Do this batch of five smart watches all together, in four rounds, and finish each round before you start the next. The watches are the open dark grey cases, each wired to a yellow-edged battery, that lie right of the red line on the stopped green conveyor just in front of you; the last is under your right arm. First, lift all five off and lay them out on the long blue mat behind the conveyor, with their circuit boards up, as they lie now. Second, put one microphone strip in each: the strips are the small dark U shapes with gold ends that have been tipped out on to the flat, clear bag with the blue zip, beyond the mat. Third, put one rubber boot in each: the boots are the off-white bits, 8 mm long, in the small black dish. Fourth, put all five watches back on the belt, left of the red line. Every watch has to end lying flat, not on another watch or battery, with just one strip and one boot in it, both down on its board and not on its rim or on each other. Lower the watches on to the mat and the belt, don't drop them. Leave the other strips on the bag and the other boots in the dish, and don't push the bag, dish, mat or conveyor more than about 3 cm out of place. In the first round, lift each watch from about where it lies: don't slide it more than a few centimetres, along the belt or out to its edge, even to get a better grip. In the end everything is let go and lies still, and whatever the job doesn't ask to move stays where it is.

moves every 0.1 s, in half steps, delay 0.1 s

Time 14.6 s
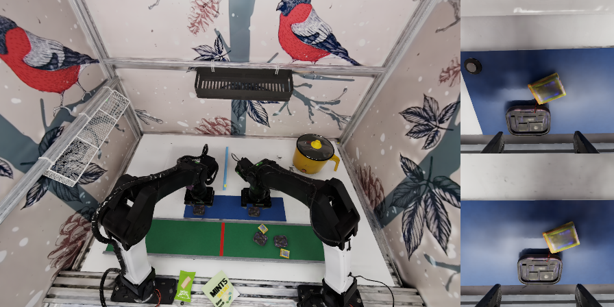C549 R531692342500600500600500496064 L478693343500600500600500492063

R591466449 L573472448498516500500
R568476464 L550474465500508500500
R562480467 L552480467500508500500
R564480467 L558484465498510500500
R580480458 L572486458498512500500
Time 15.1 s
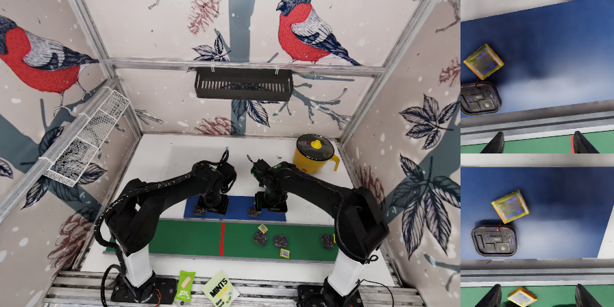C549 R544689334501600498600499495064 L491690335501600500598499480063

R561476473504500504500 L556492465498510502500
R557478475506500504500 L554494463498508502500
R561484471506498504500 L556494461496510502500
R578488456 L570492458498512502500
R563484471 L554492465498510502500
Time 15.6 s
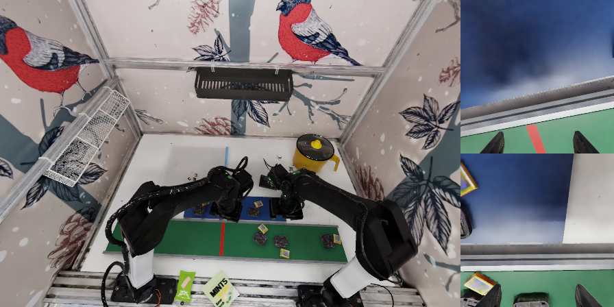C549 R557688327501600497600499495064 L504690328501600500595499470063

R559482473506498504500 L554492463498510504500
R562488469 L554492461496510504500
R578490456 L568492458498512504500
R560488465 L550494463498510504500
R558488465 L550496459498510504500
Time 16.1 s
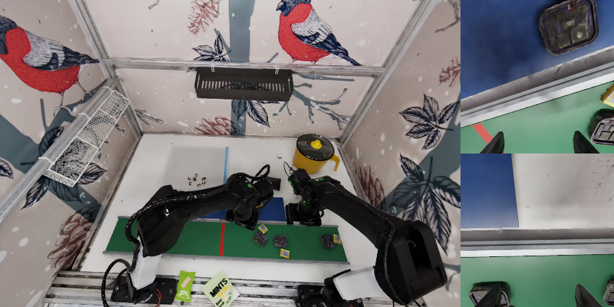C549 R571687322500600499600500493064 L518690321502600501592499460063

R564492459 L550496461496512504500
R577494448 L564494459498514504500
R558492459 L546494466498510504500
R550492459500494500500 L530498468498508506500
R548496461498494500500 L515500477496504506500
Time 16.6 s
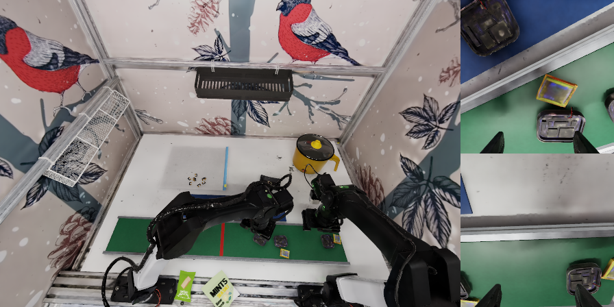C549 R584686317500600501600500493064 L531690314502600501586498450063

R552498457 L513500483498504506500
R546496460 L513500485498504504500
R534496464500494500500 L511498483498504504500
R523496471500494500500 L507498486
R519498473 L503498490
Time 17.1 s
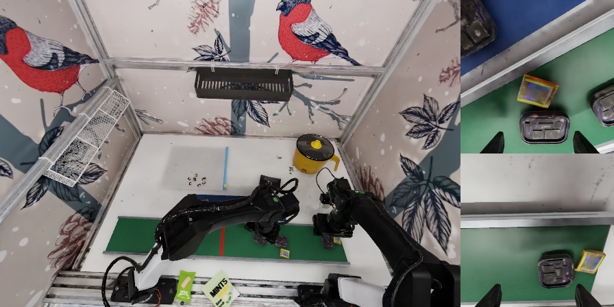C549 R592686312500600500600500493064 L534691313502600500585499448063

R517500475 L498496492
R517502475 L498496494
R517502475 L498494494
R517500477 L498494494
R517500479 L498496494
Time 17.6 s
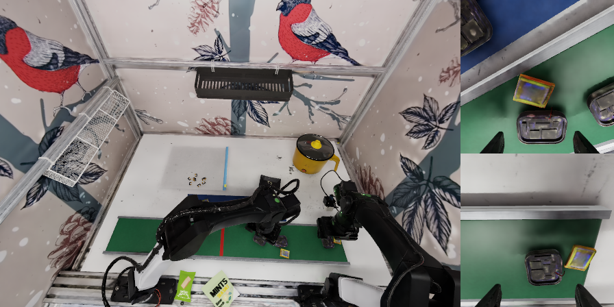C549 R595687310500600499600500495064 L534691312501600500585499448063

R511500483 L498498494
R505500486 L498502496
R501498488
R501496490
R501496490
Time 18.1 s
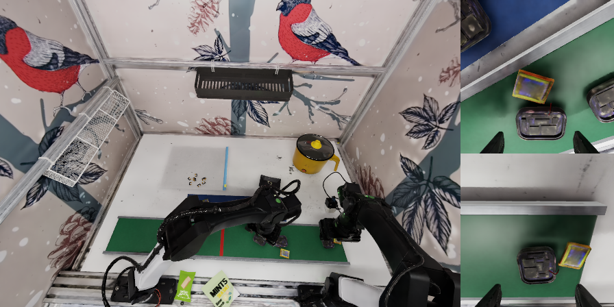C549 R597688309500600499600500496064 L534691312500600499585500447063

R501496490
R502498492
R500500494
R500502496
hold
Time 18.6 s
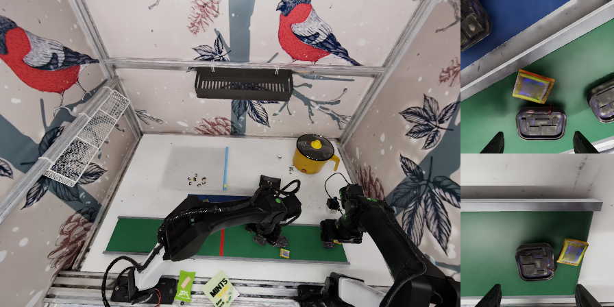C549 R597687308500600500600500495064 L534691312500600499585500448063

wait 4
R500502500500506502500
R500502500500514502500
R500502500500528500500
R498504502500540500500
R498504502500550500500
R498506504500556500500
R498506506500558500500
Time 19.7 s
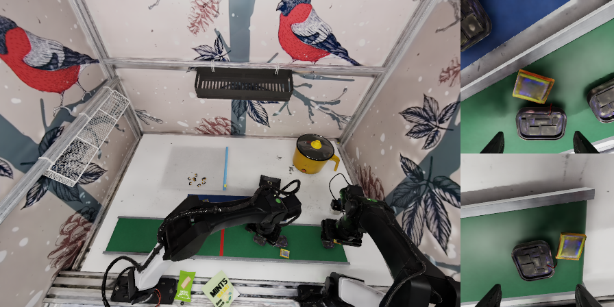C549 R597687307500600500598500478064 L534691312500600499585500448063

R498508506502558500500
R498506508502558500500
R499506510504560500500
R499504512504560500500
R499506512504560500500
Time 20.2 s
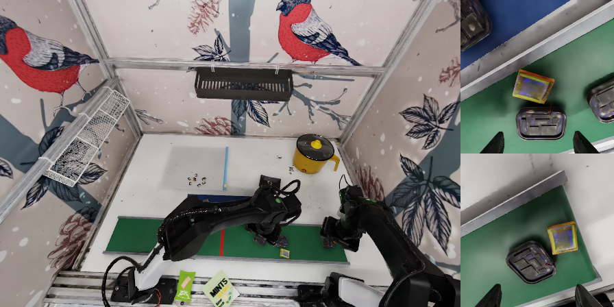C549 R597688307500600499585499447064 L534691312500600499585500448063

R499506510502560500500
R499508510502560500500
R497508510502560500500
R497508510504560500500
R497506510504558500500
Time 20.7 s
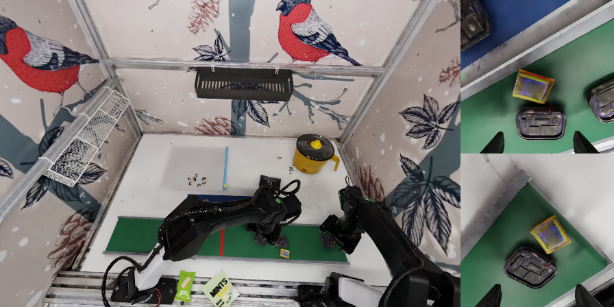C549 R597689307500600499562499422064 L534691312500600499585500448063

R497506512504558500500
R497504512504558500500
R497506512504558500500
R497506510502558502500 L500510496
R497508510502556502500 L502522492500502498500
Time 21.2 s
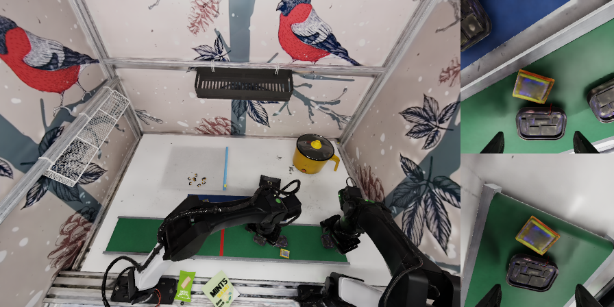C549 R597690308500600499533499406064 L534691312500600499585500448063

R496506508502542500500 L500522492
R496508508504538500500 L500522492
R496508508502534500500 L506516496
R497512510504526500500 L504514496
R497516510504516500500 L504510496
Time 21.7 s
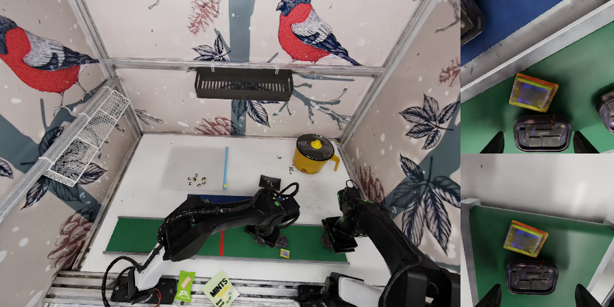C549 R597692308500600499508499400064 L533695311500600499585500447063

R497520510502510500500 L502508494
R497520510 L502508494
R497518512 L500508494
R497512512 L498508494
R497506512 L498506494
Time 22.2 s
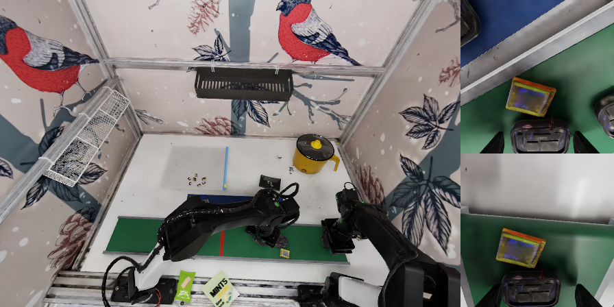C549 R597695308500600499504499400064 L534695311501600500585499447063

R497504510 L498506494
R496502508 L498506494
R496502506 L498504494
R496502506 L500502496
R498502506
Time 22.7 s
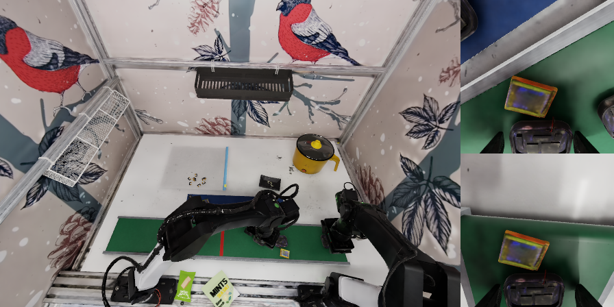C549 R597695308500600500504500400064 L533696311500600500585500447063

R498502504
hold
hold
hold
hold
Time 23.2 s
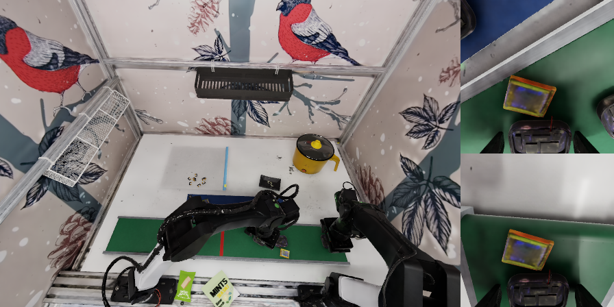C549 R597696309500600500503500400064 L534696310500600499585499447063

R500500500500498500483 L500500500500500500483
R500500500500498500483 L500500500500500500483
R500500500500498500490 L500500500500500500490
hold
hold
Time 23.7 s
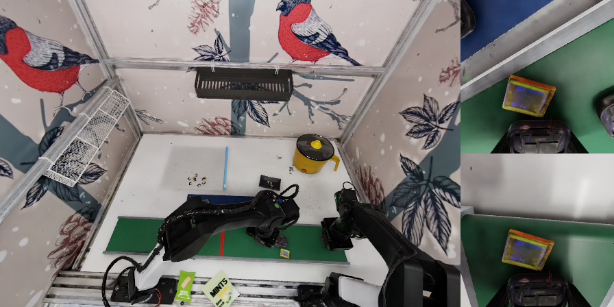C549 R597696309500600500503500400050 L534696310500600499585499447049

hold
R500500500500500500490 L500500502500500500489
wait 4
R500484500 L500490500
R500468500 L500480500
R492460506500494500490 L502468502
R485454515502488500490 L502456502
